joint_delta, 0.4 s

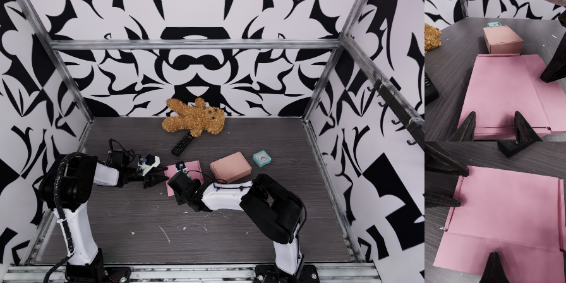R joints 56 110 63 -6 20 26, 308 42 56, 59 27 -76, 39 -92 -2, 0. L joints -4 117 50 21 66 47, 376 127 54, 21 -93 -32, -98 -21 -2, 45. Camera -120 -52 878, 63 -2 -78, -1 -100 1

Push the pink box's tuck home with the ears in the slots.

R505515492495511505500 L500510500474498507501
